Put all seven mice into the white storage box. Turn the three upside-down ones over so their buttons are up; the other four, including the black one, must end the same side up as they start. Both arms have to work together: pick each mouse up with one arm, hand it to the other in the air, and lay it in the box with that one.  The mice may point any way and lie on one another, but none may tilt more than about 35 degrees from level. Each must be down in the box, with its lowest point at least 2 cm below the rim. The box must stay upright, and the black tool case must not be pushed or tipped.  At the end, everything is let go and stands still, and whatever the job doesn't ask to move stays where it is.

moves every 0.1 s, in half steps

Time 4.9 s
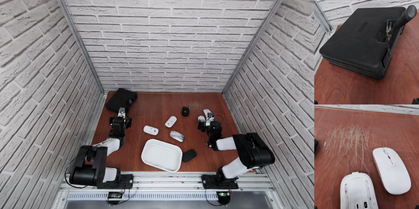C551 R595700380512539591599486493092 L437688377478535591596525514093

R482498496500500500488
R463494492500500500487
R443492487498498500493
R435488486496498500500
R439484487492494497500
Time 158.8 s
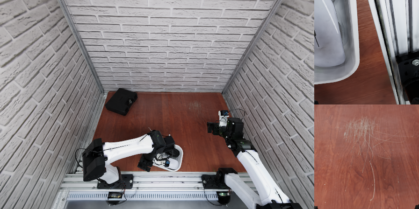C551 R595673358501558582600499500091 L484687304476597500472493404091

L494494495
L494494495
L496494496
L496494496
L496496498
L496498498
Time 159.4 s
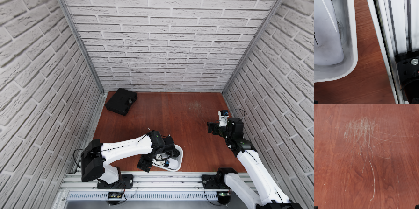C551 R595673358501558582600499500091 L484687304476597500472494404091

hold
hold
hold
hold
hold
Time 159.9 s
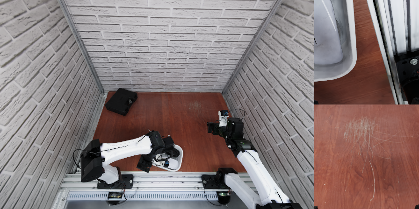C551 R595673358501558582600499500091 L484687304476597500473494404091

hold
hold
hold
hold
hold
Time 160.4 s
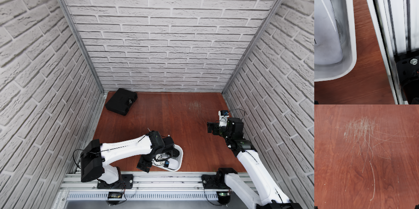C551 R595673358501558582600499500091 L484687304476597500473494404091

hold
hold
hold
hold
hold
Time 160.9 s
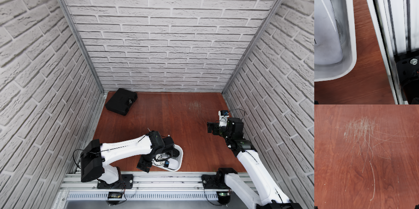C551 R595673358501558582600499500091 L484687304476597500473494404091

done
